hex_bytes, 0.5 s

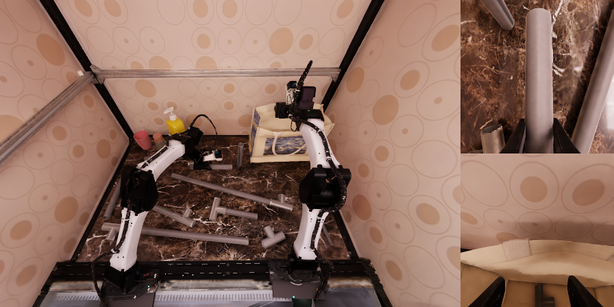R 250 475 676, -11 46 88, 99 1 12, 65. L -101 713 506, 47 88 9, 2 10 -100, 26. Camera 795, 0 77 64, 100 -1 0

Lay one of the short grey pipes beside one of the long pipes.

8008008008008008004DFA108BFA147A880F7D9FFF
